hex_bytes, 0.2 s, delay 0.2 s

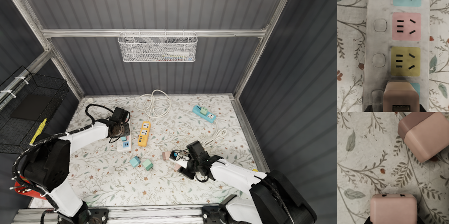R 61 769 258, -49 84 21, 39 0 92, 39. L -270 734 454, -11 87 48, 98 1 22, 44. Camera 793, 0 77 63, 100 0 0

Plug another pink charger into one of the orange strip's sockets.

83B8067BD80080E7FFB9D81E8077CA8057EE7FF5A6
